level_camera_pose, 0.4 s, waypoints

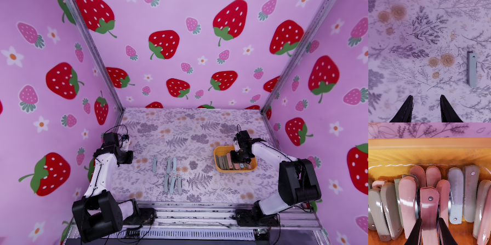R 308 841 391, -3 98 18, 100 2 2, 20. L -312 769 368, 2 93 36, 100 -1 -2, 34. Camera 895, 0 78 63, 100 0 0
R577710348497598518600502502020 L422692342502593536600499498034

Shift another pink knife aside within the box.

R578713347499599517600500501035
